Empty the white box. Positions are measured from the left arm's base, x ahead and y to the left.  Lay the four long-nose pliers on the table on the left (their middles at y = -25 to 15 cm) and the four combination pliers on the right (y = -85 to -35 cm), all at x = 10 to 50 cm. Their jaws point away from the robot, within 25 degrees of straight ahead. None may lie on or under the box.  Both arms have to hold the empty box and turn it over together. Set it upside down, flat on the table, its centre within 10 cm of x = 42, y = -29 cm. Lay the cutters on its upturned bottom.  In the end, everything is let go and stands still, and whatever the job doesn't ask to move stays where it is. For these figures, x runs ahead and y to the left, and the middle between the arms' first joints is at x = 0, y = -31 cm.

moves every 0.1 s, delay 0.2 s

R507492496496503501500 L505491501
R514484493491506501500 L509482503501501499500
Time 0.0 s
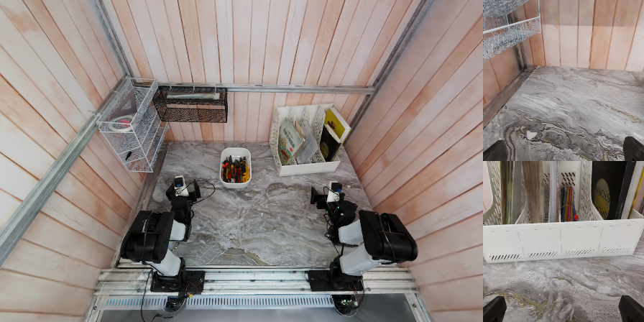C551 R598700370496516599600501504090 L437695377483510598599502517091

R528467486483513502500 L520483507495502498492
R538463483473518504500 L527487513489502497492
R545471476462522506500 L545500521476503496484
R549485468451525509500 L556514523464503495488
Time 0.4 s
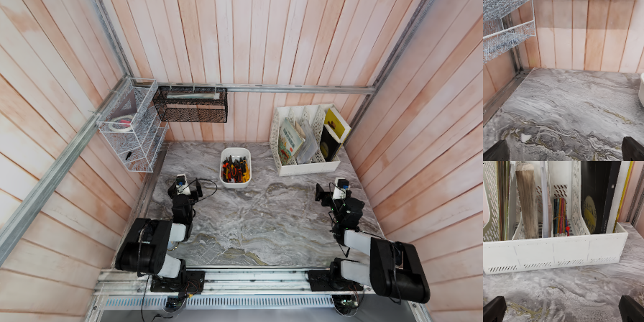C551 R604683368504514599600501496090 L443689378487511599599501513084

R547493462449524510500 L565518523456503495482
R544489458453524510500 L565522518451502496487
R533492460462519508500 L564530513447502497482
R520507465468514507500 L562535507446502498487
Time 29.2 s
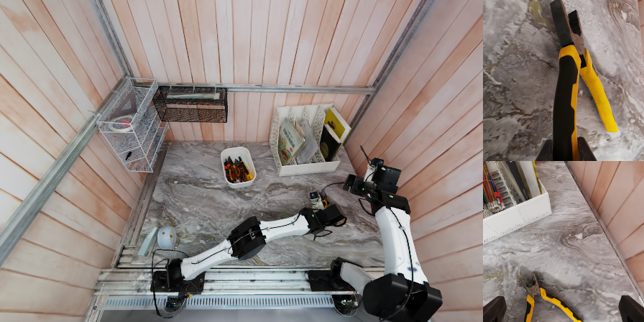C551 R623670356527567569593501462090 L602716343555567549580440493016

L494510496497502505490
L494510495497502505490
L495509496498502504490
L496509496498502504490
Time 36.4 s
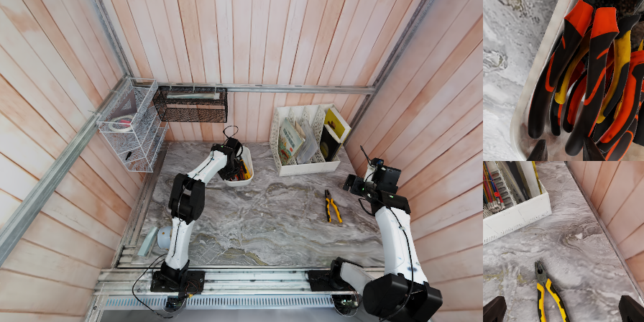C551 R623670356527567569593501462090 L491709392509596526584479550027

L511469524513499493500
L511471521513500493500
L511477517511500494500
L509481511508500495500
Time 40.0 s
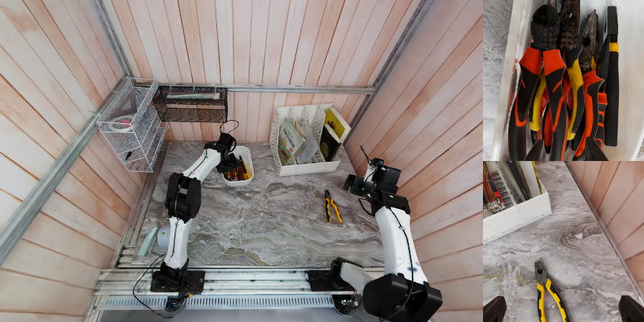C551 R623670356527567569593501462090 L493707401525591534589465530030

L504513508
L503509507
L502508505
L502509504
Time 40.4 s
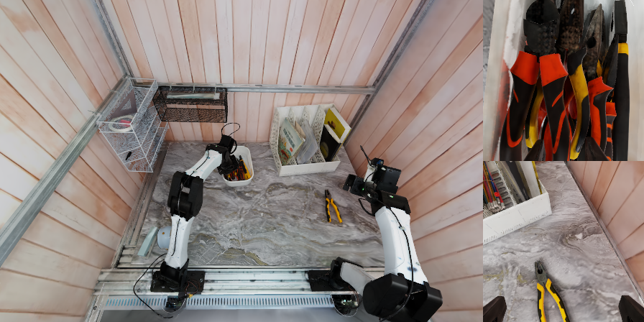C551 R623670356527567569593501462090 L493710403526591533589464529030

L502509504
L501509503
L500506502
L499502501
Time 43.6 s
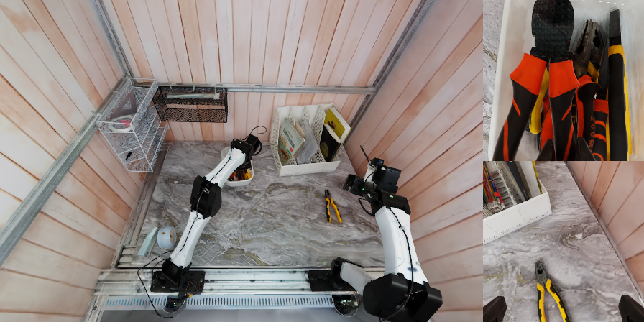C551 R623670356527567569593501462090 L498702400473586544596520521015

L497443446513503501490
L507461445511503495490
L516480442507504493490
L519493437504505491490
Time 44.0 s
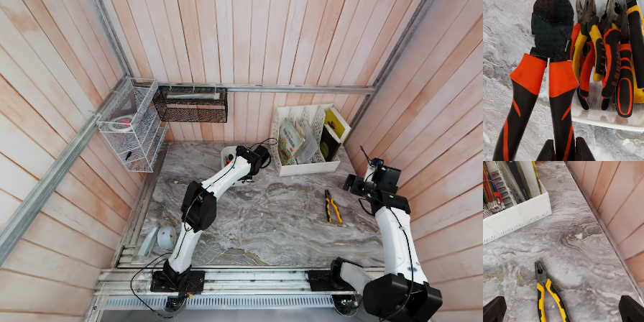C551 R623670356527567569593501462090 L495691379466581547594531515015

L520495436503505489490
L521498432501504486490
L523501429500504485490
L524509426498504486490
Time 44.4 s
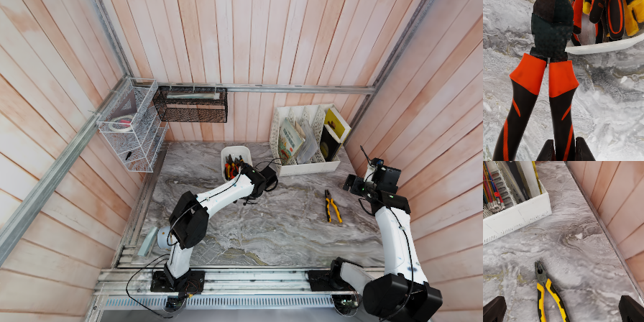C551 R623670356527567569593501462090 L499695355470584546595531505015

L524516424497504486490
L521524430496504487490
L519529436495503487490
L517529452497500488490
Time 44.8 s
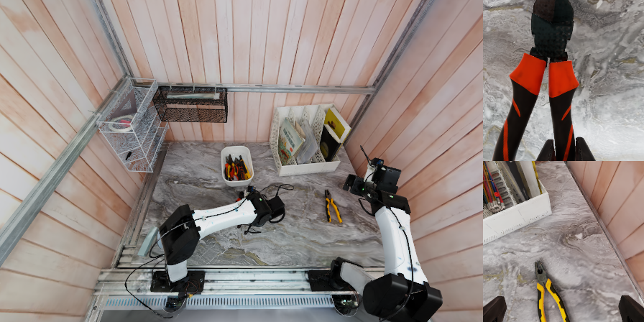C551 R623670356527567569593501462090 L504703329478588543596527493015

L516528463498499488490
L515524473500497489490
L514524477501497490490
L512522483501497492490
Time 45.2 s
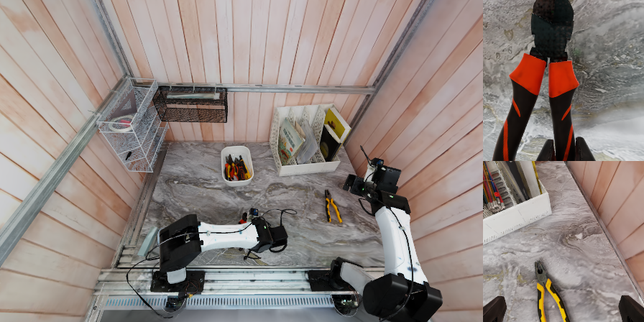C551 R623670356527567569593501462090 L506714314483590540597523488015

L510521488501497493490
L507516494500497494490
L506512497501497494490
L506506498501498495490
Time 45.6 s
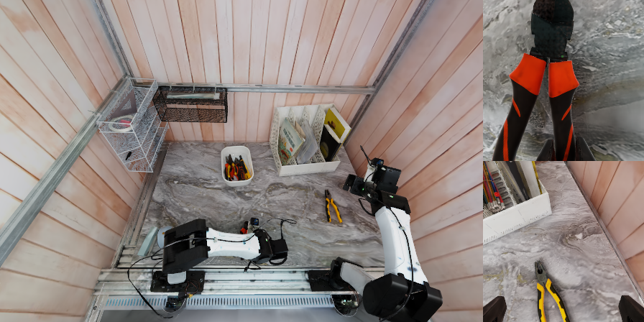C551 R623670356527567569593501462090 L508722310485591540597521489015

L505504498500499496490
L504501499500499497490
L502499499500499497490
L502499498
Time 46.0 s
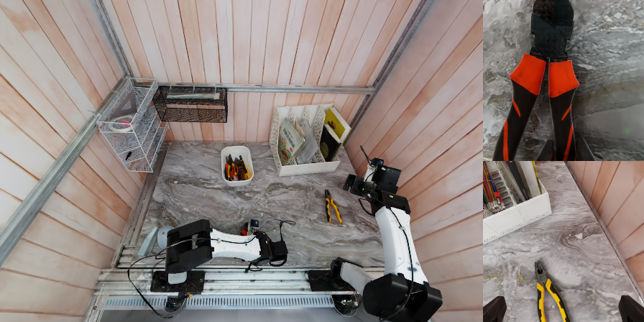C551 R623670356527567569593501462090 L509724310487591540598519490015

L502499499
L502499499
L502499499
L502499499
L502499499
L502499499
L502499499
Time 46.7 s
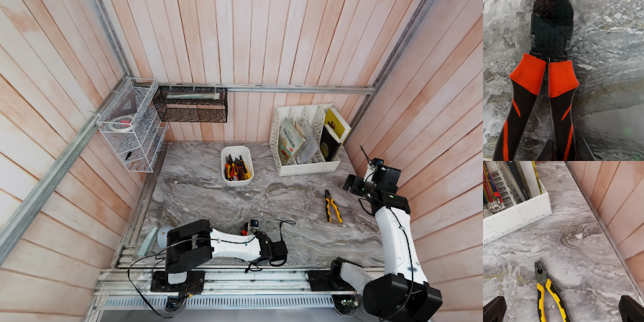C551 R623670356527567569593501462090 L509724310487591540598518491015

L502499499
L502499499
L502499499
L502499499
L502499499
L502499499
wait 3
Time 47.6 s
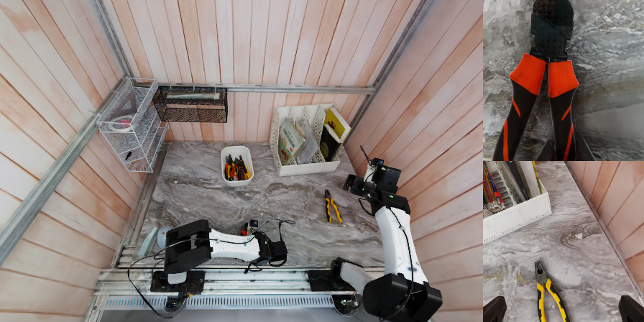C551 R623670356527567569593501462090 L509724309488591540598517491015

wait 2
L500500500500501500514
L500500500500501500513
L500499500500500500511
L497499500
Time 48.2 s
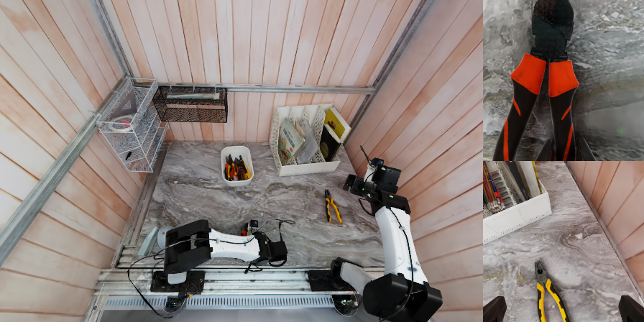C551 R623670356527567569593501462089 L510723309490591540598515491026

L498486496500500501500
L501471493500500499500
L498460507501499498500
L494456523501498497500
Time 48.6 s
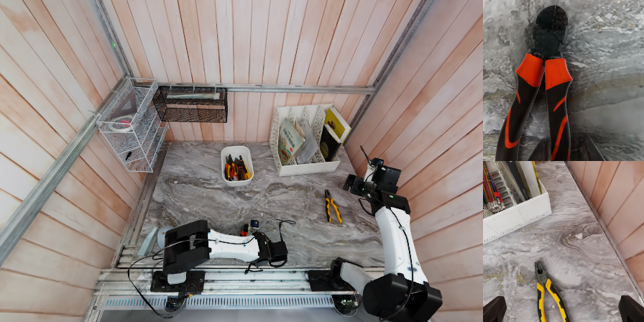C551 R623670356527567569593501462089 L511721308491591540598514490026

L483468550501496499500
L475481569501497502500
L475488579501498502500
L481488580501501499500
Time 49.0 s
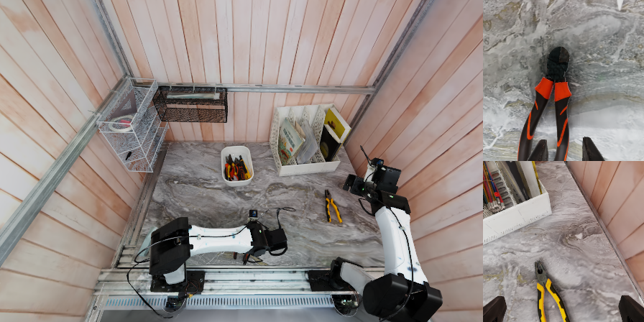C551 R623670356527567569593501462089 L508709321494591541600508497026

L489484581502503496505
L491484582502504495505
L492487583501504495505
L491490583501504495500
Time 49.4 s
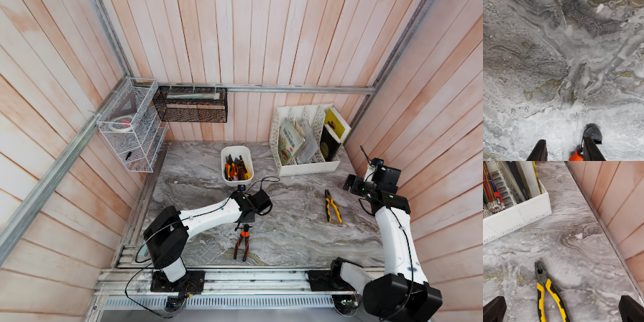C551 R623670356527567569593501462089 L501704346494590542600505503029

L491491583501504495500
L491491583501504494500
L490495584501503494500
L489500584501503494500
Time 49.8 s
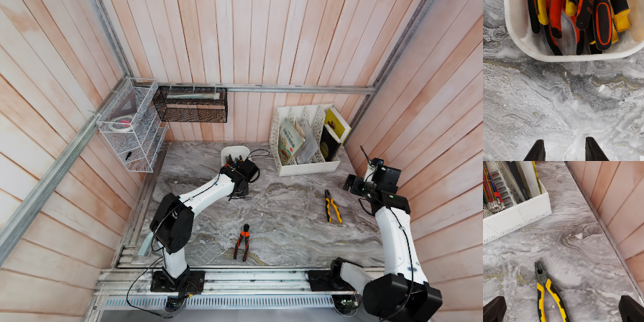C551 R623670356527567569593501462089 L497699373499590544600498505030

L488507576500502494500
L488512569499502494500
L490514556498502495505
L491514547498502496505
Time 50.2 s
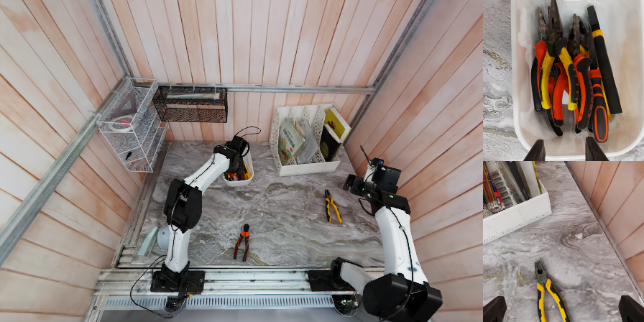C551 R623670356527567569593501462089 L493697400505588547599491507030

L493514536497502497500
L494514531497502498500
L494515523497502499500
L493516517497501500500
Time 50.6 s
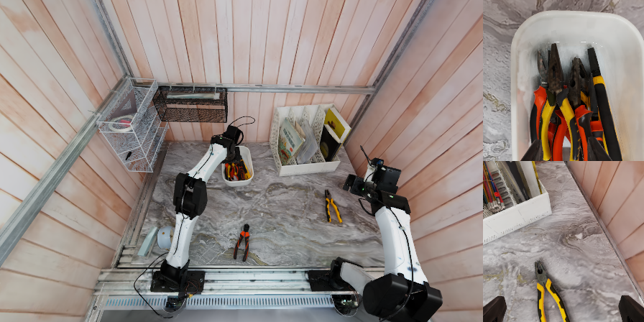C551 R623670356527567569593501462089 L492697414509587548599486507034

L493516510496501500500
L495514509
L495514507
L495514505
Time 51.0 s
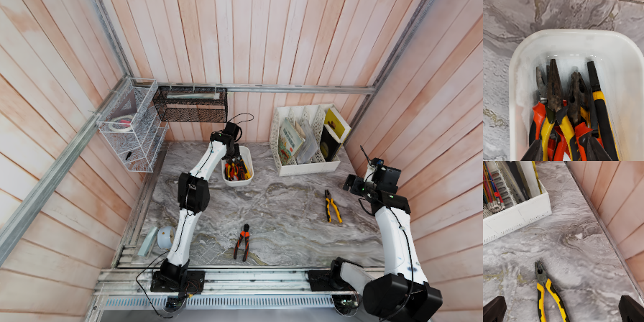C551 R623670356527567569593501462089 L491698418509588547599486507034

L495514504
L495513505
L495513506
L496512506
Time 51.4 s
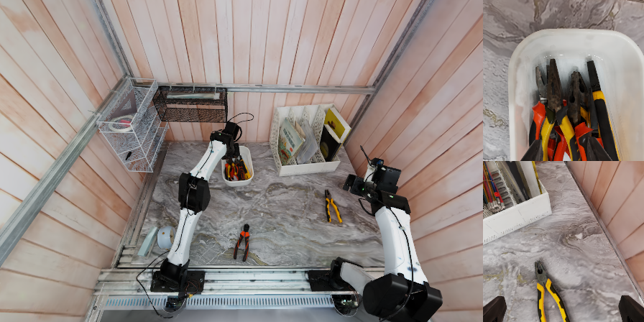C551 R623670356527567569593501462089 L491699418510588546599486506034

L498508504
L500502502
L502497501
L502496501
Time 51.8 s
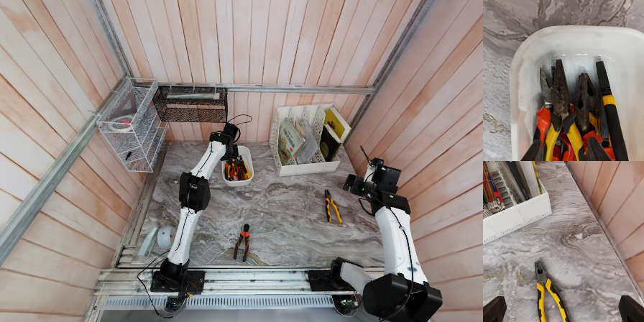C551 R623670356527567569593501462089 L489703419509589544599487507034

L501496501
L501496501
L501496501
L501496501
L501496501
L501496501
L501496501
L501497501
L501497500
hold
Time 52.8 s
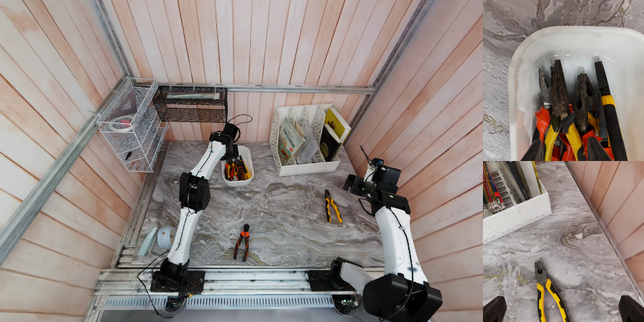C551 R623670356527567569593501462089 L490702419509589545599486507034

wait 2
L499501501
L500503502
L499507504501499501500
L500511505
L499518508500498502500
L497525509499497503500
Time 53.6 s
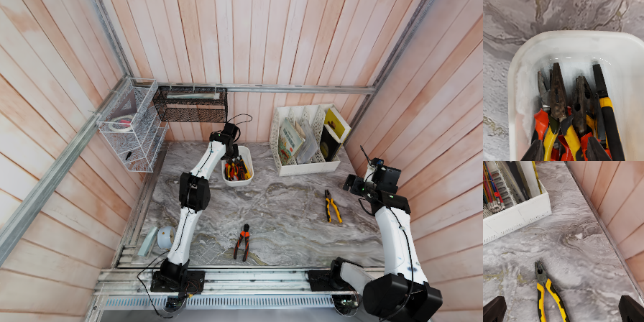C551 R623670356527567569593501462089 L490702420510588547599485506034

L496534511499497504500
L496541513498497504500
L496540513498497504500
L497538513498497503500
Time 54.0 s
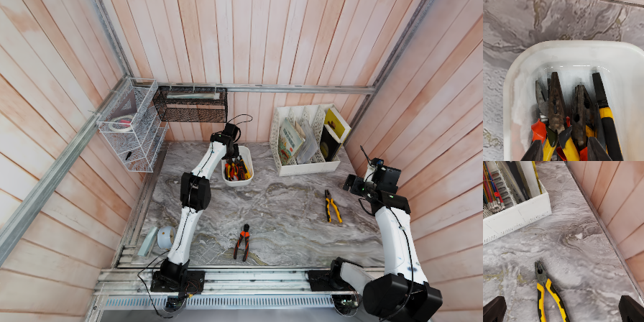C551 R623670356527567569593501462089 L490705423509587548599486507034

L497532511499498503500
L496527509499498502500
L496522507
L495521507
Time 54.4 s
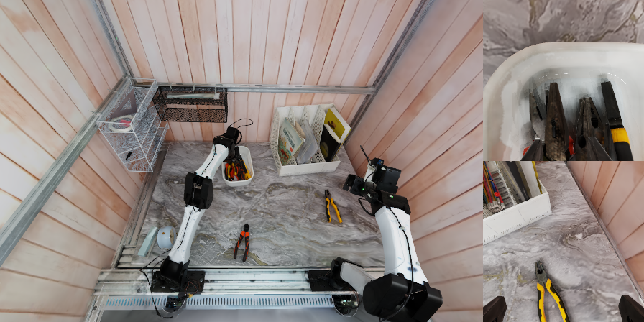C551 R623670356527567569593501462089 L491713426508588548599487507034

L495519505498498502500
L494518503498498502500
L493518500497498502500
L492519497496498503500
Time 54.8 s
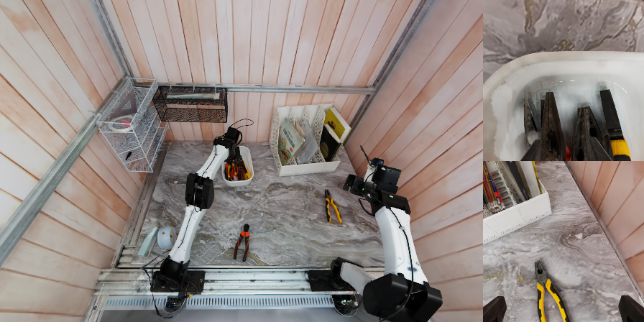C551 R623670356527567569593501462089 L492714429509586550599486507034

L492519497496498503500
L492519497496498503500
L493518497496498502500
L494517497496498502500
L495512497497499501500
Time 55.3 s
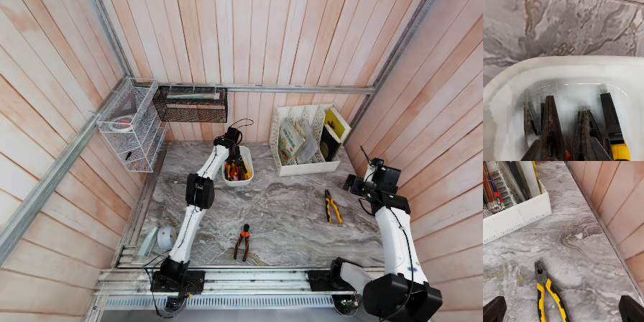C551 R623670356527567569593501462089 L491715429507587549599487508034

L497506497
L499501497
L499501497
L499501497
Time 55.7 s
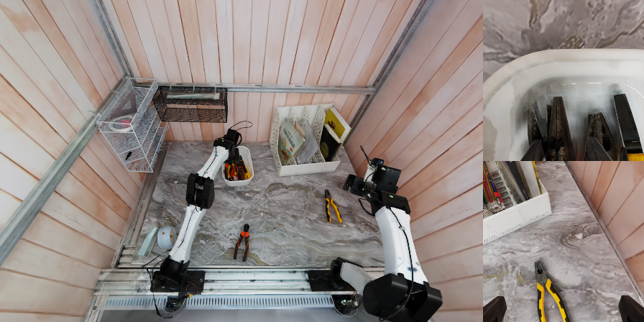C551 R623670356527567569593501462089 L490718429506588548599489509034

L499501497
L499500497
L499501497499500500466
L499500497499500500466
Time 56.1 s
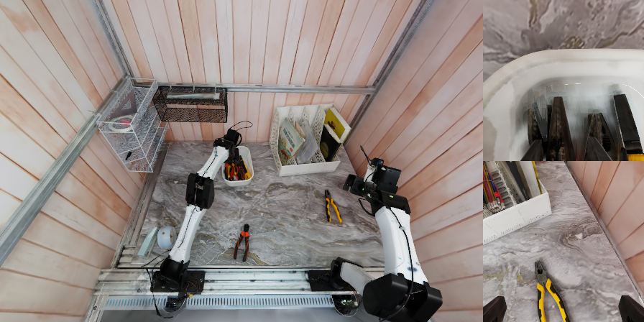C551 R623670356527567569593501462089 L490718429506588548599488509034

L501499497499500500480
L501499497499500500479
L501499497499500500479
L501499497
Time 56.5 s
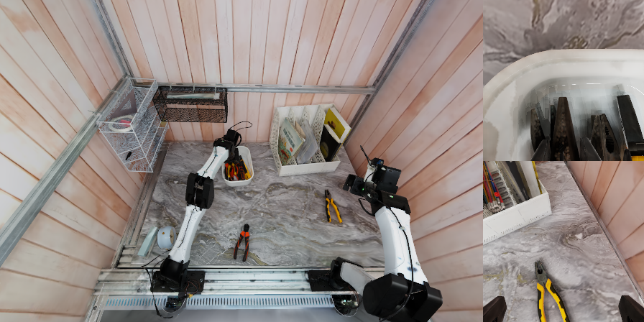C551 R623670356527567569593501462089 L490718429505588548599489509022

L501499497
L501499497
L501499497
L501499497
L501499497
L501499497
L501499498
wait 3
L500477500503500499490
L500455501507499499490
L500444498509499500490
L500434498512500501490
L501429497514501505490
L504428497515501509490
L503425493516502511490
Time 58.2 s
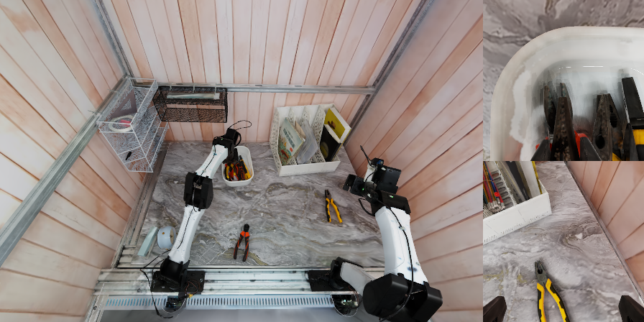C551 R623670356527567569593501462089 L487711423501589545599493512022

L500423488515502513490
L487415484516502511490
L476409483517502509490
L461416477516502507490
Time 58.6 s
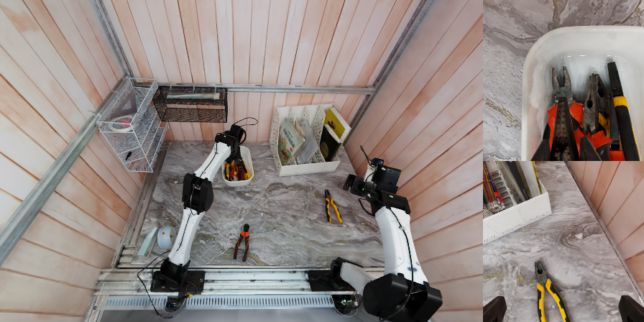C551 R623670356527567569593501462089 L488697416492587549600504509022

L450423477515502506490
L440450477513503507490
L436470482512504508490
L437495484511505509490
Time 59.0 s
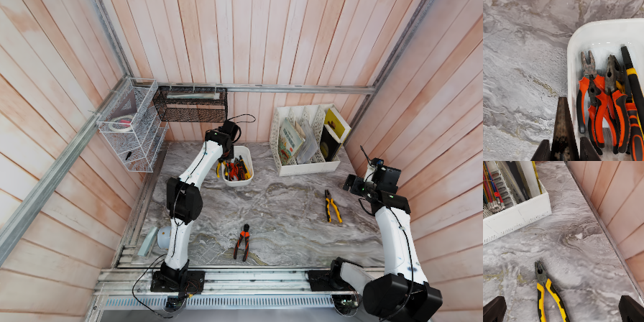C551 R623670356527567569593501462089 L474681402487585551599510508022

L440507488511506508490
L442511491512507508490
L442510494513508508490
L443509496513509507490
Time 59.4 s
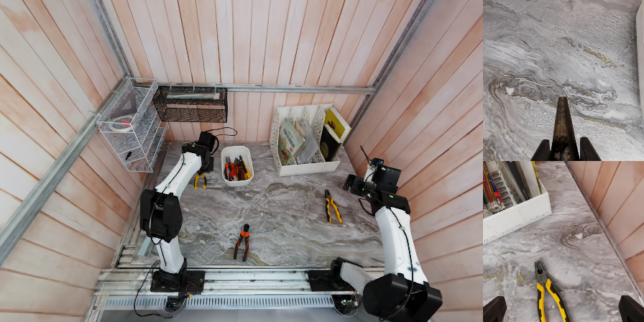C551 R623670356527567569593501462089 L450692386479587544598520506022

L444510497513510507490
L450515501511511507490
L455520504510511508490
L466518512512511507490
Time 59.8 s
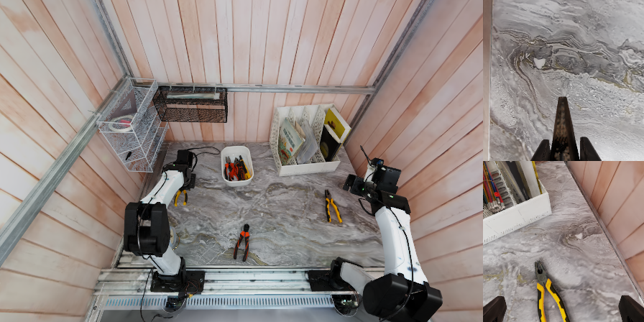C551 R623670356527567569593501462089 L430705374475589539597526503022

L473515516514510506490
L479508522516509505490
L481505525516507504490
L484502528516506503490
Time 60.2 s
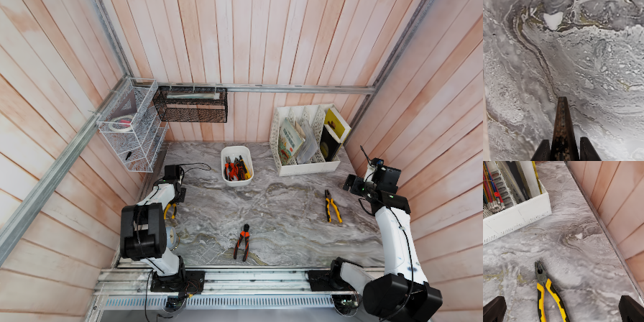C551 R623670356527567569593501462089 L421719367475589537596528497022

L487502528515505503490
L491500528513505503490
L493497527513504503490
L494495526512504503490
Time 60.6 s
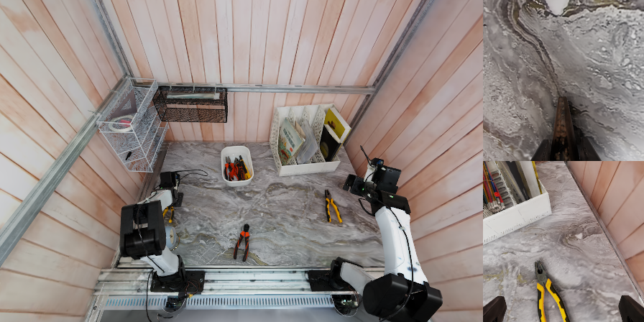C551 R623670356527567569593501462089 L418724367476588541596528497022

L495496521510503503490
L496496518508503503490
L496496517507503502490
L497496516506503502490
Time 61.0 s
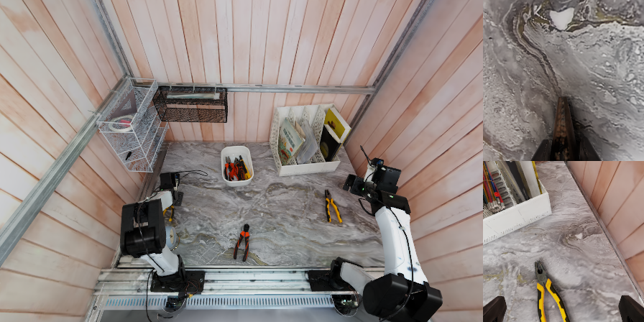C551 R623670356527567569593501462089 L417724370475586545596529497022

L497496515506503502490
L497496515506503502490
L497496513505503502490
L497496511504502501490
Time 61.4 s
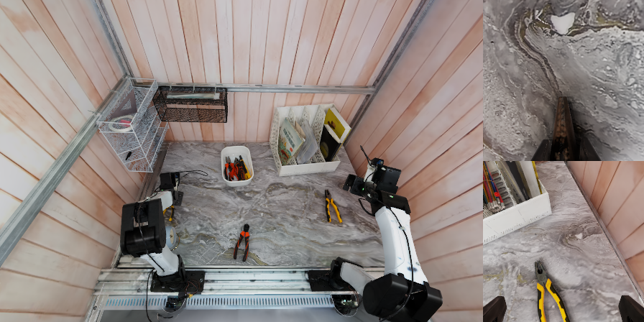C551 R623670356527567569593501462089 L417724371475585547595530497022

L498496507503501501490
L499497505
L499497504
L499497503
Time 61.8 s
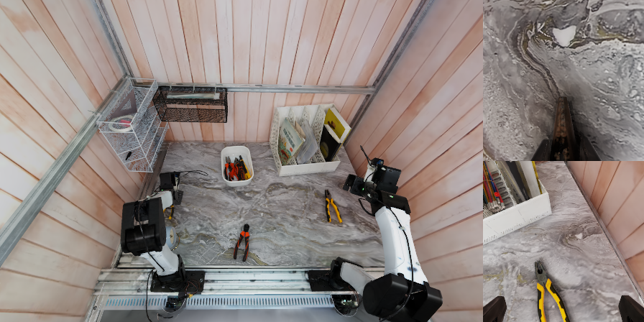C551 R623670356527567569593501462089 L416724373475583549595531496022

L499497503
L500497503
L500497502
L499497502
L500497502
L499497502
L499497502
L500497502
L499497502
L499497502
L500497502
L500497502
L500497502
L500497502
L500497502501500500514
L500498502501500500513
L500497502501500500511
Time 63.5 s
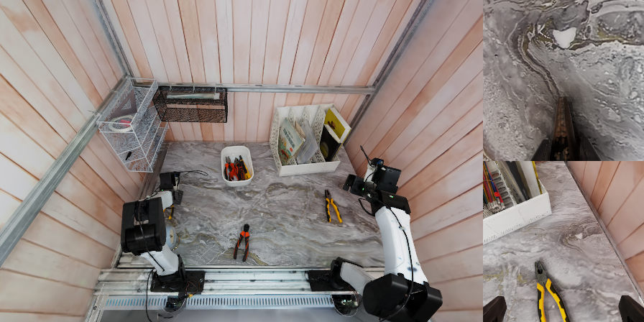C551 R623670356527567569593501462089 L416724373475583549595531496022

hold
L502489495501500500500
L504478494503500500500
L513473491500500498500
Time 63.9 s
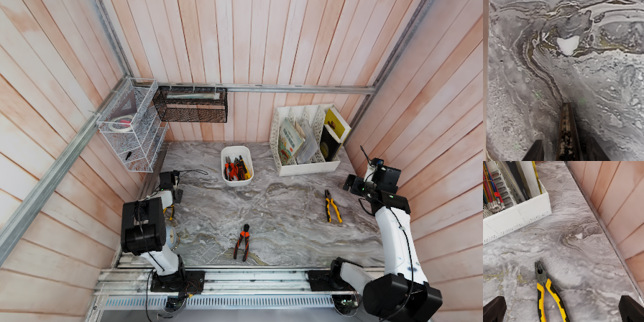C551 R623670356527567569593501462089 L416723374474582551595532497032

L522477489495500496500
L538482494489500493500
L551483500486500490500
L561483507484499487500
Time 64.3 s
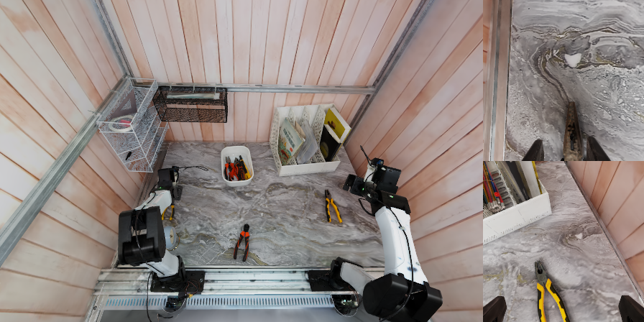C551 R623670356527567569593501462089 L421712375477581554595530496032

L565488510481497486500
L568497510477497485500
L570501508475497484500
L570505507475497484500
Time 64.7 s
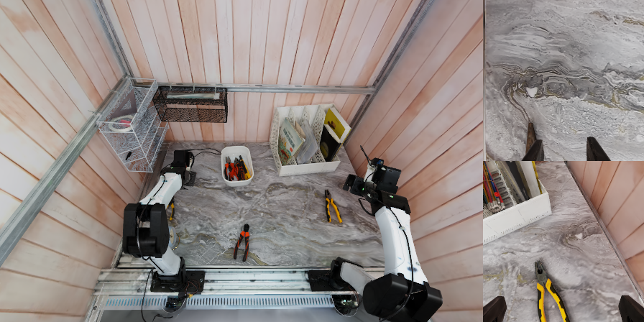C551 R623670356527567569593501462089 L442699387488586550598519491032

L570508506475497485500
L566515503475497486495
L561520501475497487495
L550523496477497489500
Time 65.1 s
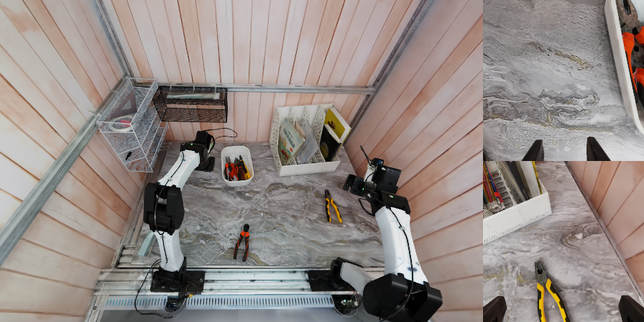C551 R623670356527567569593501462089 L466695398503592539599502488032

L541522493479498491500
L532521489481498494500
L528519490484499496500
L522519488485499498500
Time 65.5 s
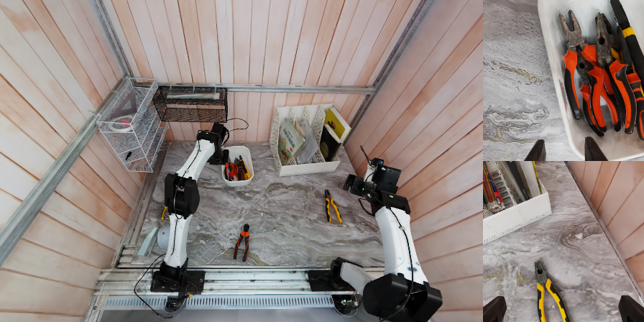C551 R623670356527567569593501462089 L482696403513595528599489490029

L517520486486499499500
L510520484487499500500
L505520483488500501500
L502519484489500501500
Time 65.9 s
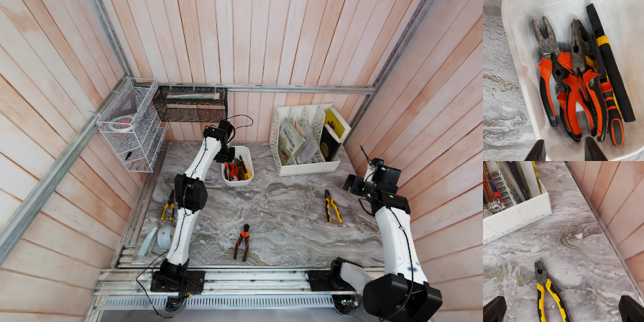C551 R623670356527567569593501462089 L488697405517595525598485491029

L502518486490500501500
L502518488491500502500
L502518488492500502500
L502518488492500502500
